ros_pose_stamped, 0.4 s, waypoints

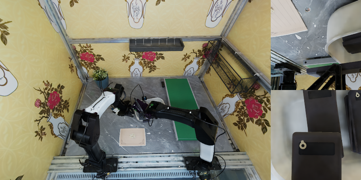R 290 21 110, 46 2 -89, 10 -99 3, 47. L 271 113 148, -15 -59 -79, 96 -28 3, 20. Camera -119 85 871, 64 0 -77, -2 -100 -2
right_pose: {position: {x: 0.2897, y: 0.0206, z: 0.1098}, orientation: {x: 0.970, y: 0.052, z: 0.236, w: 0.003}}
right_gripper: {position: 0.0469}
left_pose: {position: {x: 0.2712, y: 0.1126, z: 0.1480}, orientation: {x: 0.761, y: 0.563, z: -0.250, w: 0.204}}
left_gripper: {position: 0.0202}

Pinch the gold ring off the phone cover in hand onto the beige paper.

right_pose: {position: {x: 0.2151, y: 0.0089, z: 0.1279}, orientation: {x: 0.967, y: -0.031, z: 0.251, w: 0.018}}
right_gripper: {position: 0.0034}
left_pose: {position: {x: 0.2715, y: 0.0641, z: 0.1616}, orientation: {x: 0.724, y: 0.546, z: -0.339, w: 0.251}}
left_gripper: {position: 0.0199}
